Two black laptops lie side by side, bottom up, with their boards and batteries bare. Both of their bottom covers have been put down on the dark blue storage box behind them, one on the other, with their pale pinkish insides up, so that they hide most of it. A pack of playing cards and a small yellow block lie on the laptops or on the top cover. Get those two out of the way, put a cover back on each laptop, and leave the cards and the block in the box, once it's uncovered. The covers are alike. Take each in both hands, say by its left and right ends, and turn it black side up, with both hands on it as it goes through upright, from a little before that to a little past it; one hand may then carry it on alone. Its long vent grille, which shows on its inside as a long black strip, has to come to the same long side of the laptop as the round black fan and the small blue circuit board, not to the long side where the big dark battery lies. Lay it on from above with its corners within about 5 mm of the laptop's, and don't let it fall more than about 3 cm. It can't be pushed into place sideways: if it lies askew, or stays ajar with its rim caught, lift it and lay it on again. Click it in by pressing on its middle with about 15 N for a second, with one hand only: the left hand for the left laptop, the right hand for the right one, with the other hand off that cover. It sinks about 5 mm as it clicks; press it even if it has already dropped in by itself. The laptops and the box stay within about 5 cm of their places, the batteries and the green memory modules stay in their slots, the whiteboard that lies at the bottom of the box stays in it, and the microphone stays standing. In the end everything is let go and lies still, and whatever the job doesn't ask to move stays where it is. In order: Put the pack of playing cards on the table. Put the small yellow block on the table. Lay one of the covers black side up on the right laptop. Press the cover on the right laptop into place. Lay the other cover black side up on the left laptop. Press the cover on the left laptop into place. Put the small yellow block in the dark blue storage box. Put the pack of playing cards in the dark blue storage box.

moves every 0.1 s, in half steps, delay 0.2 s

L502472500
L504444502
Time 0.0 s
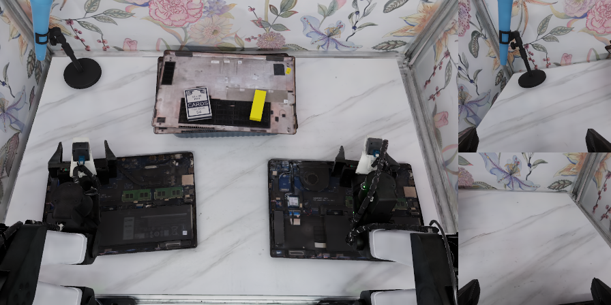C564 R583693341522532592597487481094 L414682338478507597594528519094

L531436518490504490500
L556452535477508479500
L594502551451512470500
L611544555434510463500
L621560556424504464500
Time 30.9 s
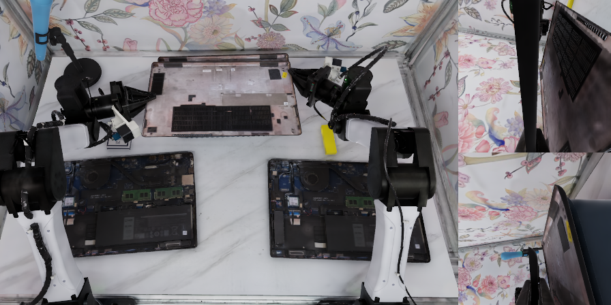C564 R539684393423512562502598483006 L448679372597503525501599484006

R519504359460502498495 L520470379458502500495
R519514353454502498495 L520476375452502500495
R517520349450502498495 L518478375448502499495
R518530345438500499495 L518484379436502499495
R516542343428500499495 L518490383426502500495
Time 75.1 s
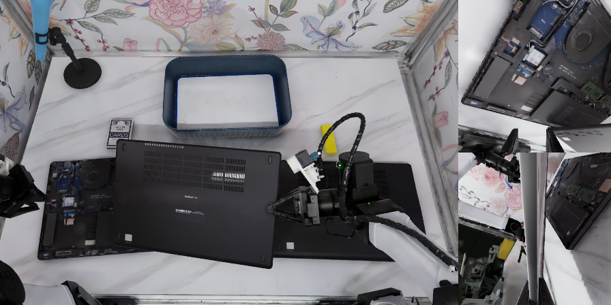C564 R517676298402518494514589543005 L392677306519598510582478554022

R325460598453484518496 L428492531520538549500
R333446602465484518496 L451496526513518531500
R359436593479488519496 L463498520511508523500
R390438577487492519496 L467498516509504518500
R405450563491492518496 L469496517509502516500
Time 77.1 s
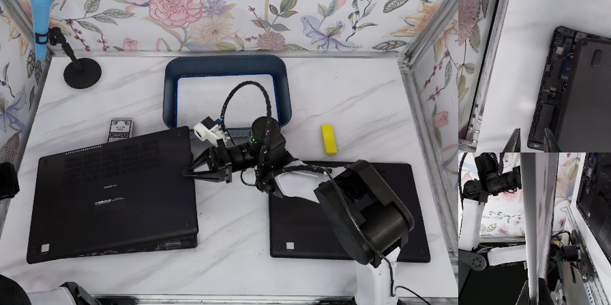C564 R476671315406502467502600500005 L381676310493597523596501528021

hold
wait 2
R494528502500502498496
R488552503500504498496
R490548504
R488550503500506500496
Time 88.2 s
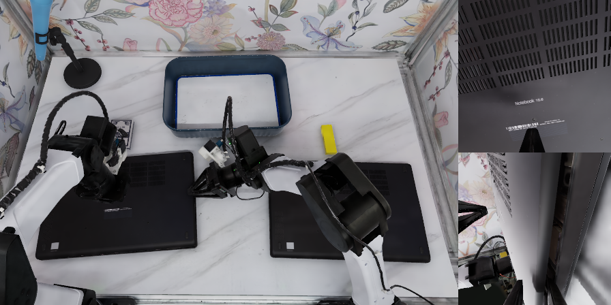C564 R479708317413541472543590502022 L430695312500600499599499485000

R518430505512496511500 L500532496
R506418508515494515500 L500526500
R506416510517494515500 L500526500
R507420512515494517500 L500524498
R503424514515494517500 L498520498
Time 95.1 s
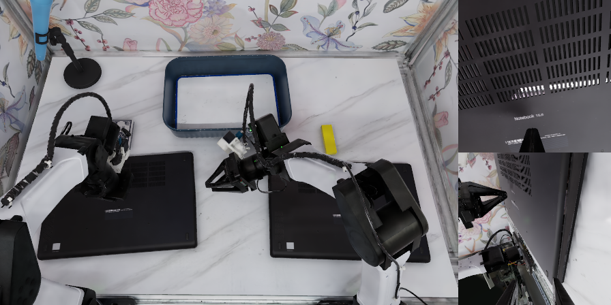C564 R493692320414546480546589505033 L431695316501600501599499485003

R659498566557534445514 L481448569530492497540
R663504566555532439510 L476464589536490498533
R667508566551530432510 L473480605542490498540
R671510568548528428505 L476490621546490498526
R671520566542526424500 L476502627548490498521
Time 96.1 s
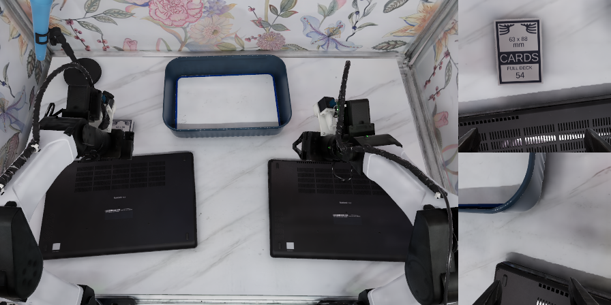C564 R554698347471585544596526512056 L426692346502592539600501494091

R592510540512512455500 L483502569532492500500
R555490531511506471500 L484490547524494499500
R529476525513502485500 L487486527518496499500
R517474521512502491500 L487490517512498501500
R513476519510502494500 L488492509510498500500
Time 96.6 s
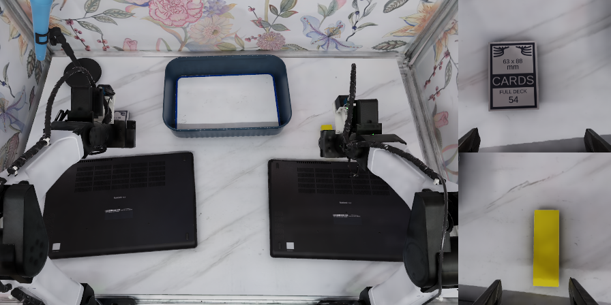C564 R569704352496588548600501506056 L425696356501586551600500497091

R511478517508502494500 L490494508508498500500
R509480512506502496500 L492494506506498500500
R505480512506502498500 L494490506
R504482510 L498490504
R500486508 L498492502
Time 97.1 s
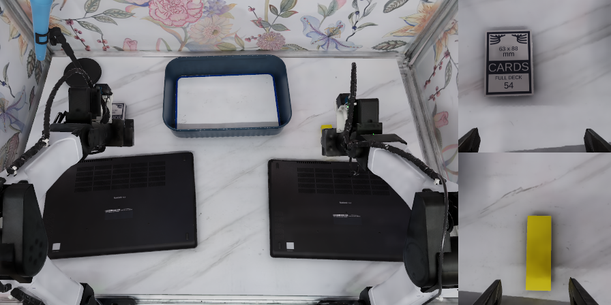C564 R570703353499587550600498505056 L424696357501584554600500498091

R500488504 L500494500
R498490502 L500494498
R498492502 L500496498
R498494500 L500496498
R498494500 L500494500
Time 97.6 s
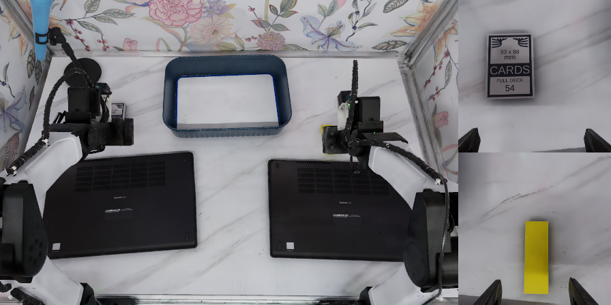C564 R571702354499586551600498505056 L424696357501584554600500498091

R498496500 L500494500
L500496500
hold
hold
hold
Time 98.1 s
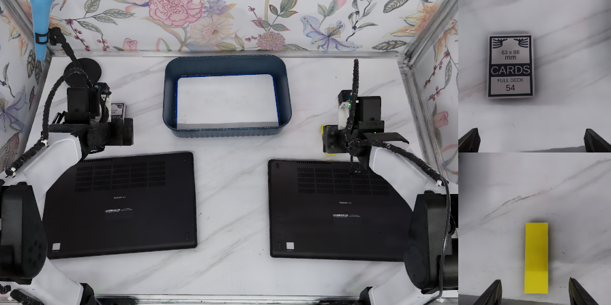C564 R571701354499586552600498505056 L424695357501584555600500498091

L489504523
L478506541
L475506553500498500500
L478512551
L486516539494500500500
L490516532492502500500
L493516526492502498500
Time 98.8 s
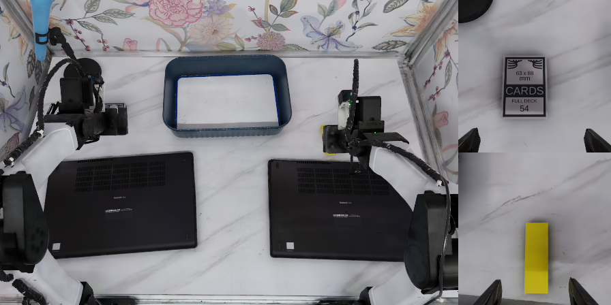C564 R571701354499586552600498505056 L419693365498582558600501501091

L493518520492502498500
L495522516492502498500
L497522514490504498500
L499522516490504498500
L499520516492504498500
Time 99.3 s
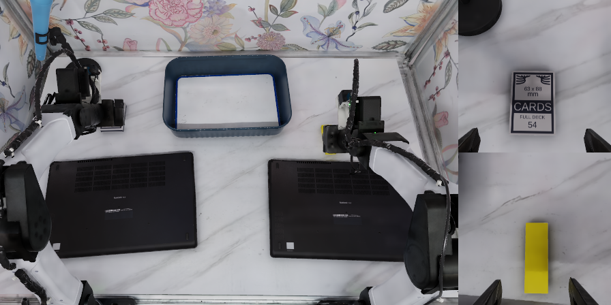C564 R571701354499586552600498505056 L417692369497582558600502502091

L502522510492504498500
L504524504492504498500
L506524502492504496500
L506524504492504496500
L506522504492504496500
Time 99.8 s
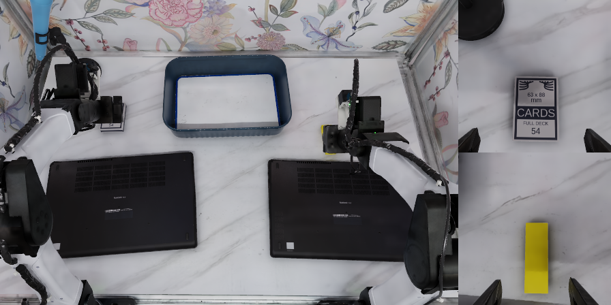C564 R571701354499586552600498505056 L416692371497582557600502502091

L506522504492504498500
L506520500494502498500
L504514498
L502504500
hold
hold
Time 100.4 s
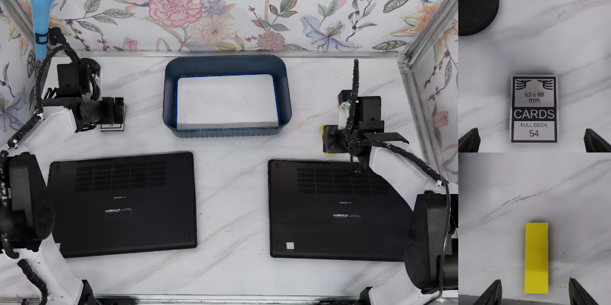C564 R571701354499586552600498505056 L416695372499584555600501501091

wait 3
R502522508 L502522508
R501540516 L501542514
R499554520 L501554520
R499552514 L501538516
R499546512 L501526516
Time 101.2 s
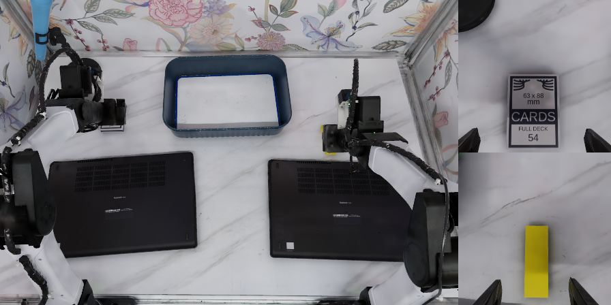C564 R571702355499585552600498505056 L416699372499585553600501501091

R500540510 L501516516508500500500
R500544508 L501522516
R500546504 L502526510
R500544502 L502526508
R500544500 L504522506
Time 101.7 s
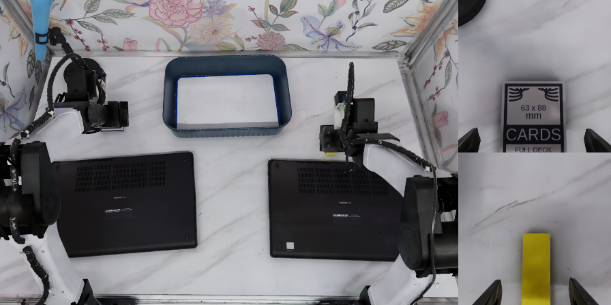C564 R570708359499585553600498504056 L416705375499584554600501501091

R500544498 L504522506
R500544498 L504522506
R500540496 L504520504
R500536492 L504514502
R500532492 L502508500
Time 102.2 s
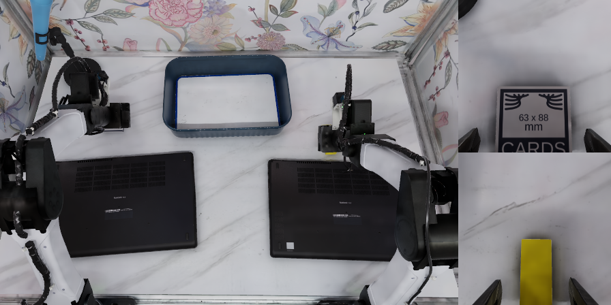C564 R570711360499584554600498504056 L416708376499584554600501501091

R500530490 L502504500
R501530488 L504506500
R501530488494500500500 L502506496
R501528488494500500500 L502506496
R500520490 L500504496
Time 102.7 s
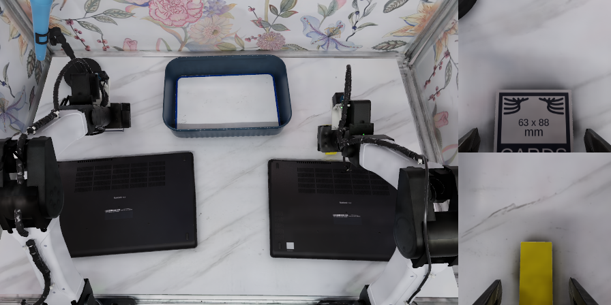C564 R570713360499584553600498504056 L416709377499583555600501501091

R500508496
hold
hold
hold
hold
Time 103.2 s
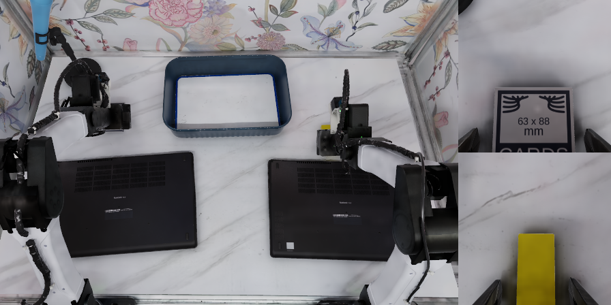C564 R570715359499585552600498504056 L416710376499584555600501501091

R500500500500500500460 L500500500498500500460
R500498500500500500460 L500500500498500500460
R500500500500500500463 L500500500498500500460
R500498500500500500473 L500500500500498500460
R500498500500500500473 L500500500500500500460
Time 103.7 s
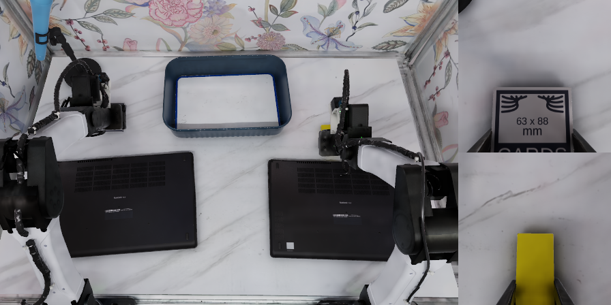C564 R570715359499585552600498504028 L416710376499584555600500501063

R500498500500500500473 L500500500500498500460
R496464502 L502462500
R494428504 L508426500
R492384508 L510380500
R489344514 L516338507
